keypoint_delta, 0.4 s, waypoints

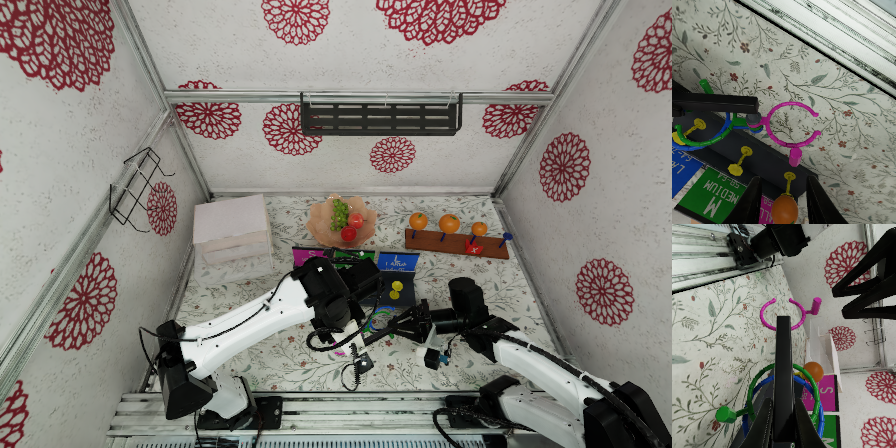R 146 741 276, -96 29 -1, -27 -88 38, 14. L 15 681 251, 14 99 6, -87 15 -47, 32. Camera 894, 0 78 63, 100 0 0

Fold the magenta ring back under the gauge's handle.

R500499500497490506504514495 L497506497491500498499501501
